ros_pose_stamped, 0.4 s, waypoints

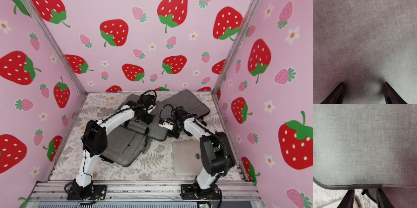R 325 -162 59, 17 38 -91, 92 -38 1, 36. L 421 -12 80, 29 -22 -93, -60 -80 0, 60. Camera -92 -88 879, 63 1 -78, 0 -100 -2
right_pose: {position: {x: 0.3249, y: -0.1619, z: 0.0588}, orientation: {x: -0.812, y: -0.543, z: -0.181, w: 0.115}}
right_gripper: {position: 0.0358}
left_pose: {position: {x: 0.4208, y: -0.0120, z: 0.0802}, orientation: {x: 0.932, y: -0.312, z: 0.175, w: 0.057}}
left_gripper: {position: 0.0596}

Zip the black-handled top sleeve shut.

right_pose: {position: {x: 0.3237, y: -0.1617, z: 0.0584}, orientation: {x: -0.812, y: -0.543, z: -0.181, w: 0.117}}
right_gripper: {position: 0.0082}
left_pose: {position: {x: 0.4175, y: -0.0066, z: 0.0676}, orientation: {x: 0.935, y: -0.312, z: 0.160, w: 0.053}}
left_gripper: {position: 0.0604}
